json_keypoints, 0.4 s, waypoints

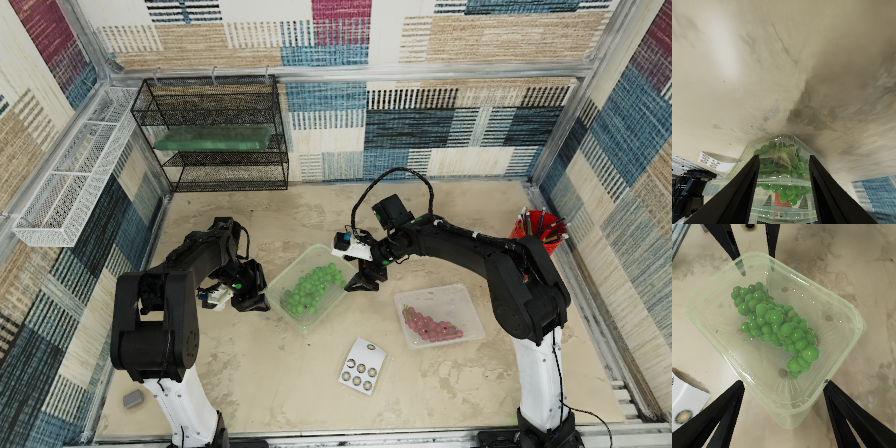R 375 28 85, 0 71 -71, 100 -3 -3, 81. L 330 234 59, 3 -37 -93, 98 17 -4, 52. Camera -113 65 878, 63 -1 -78, -3 -100 -2
{"right": {"points": [375.0, -57.1, 170.4, 324.5, 29.1, 87.1, 425.0, 26.0, 83.7]}, "left": {"points": [326.1, 278.4, 170.3, 365.2, 240.1, 57.7, 294.8, 227.7, 60.2]}}

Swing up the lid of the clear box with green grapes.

{"right": {"points": [370.8, -32.9, 174.2, 320.5, 53.9, 91.5, 420.3, 51.6, 88.7]}, "left": {"points": [326.5, 261.7, 164.6, 367.6, 216.2, 55.3, 296.5, 206.1, 56.4]}}
